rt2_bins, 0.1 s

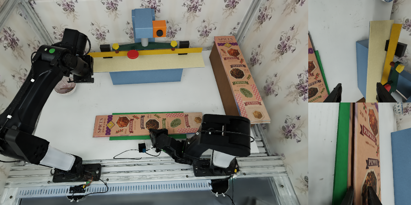R 172 -24 28, 68 54 -50, 60 0 80, 18. L 348 220 276, 51 -1 -86, 86 0 51, 49. Camera -145 -25 840, 52 -2 -86, -4 -100 0

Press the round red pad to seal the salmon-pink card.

0 128 128 128 128 128 128 201 128 128 128 128 128 128 115
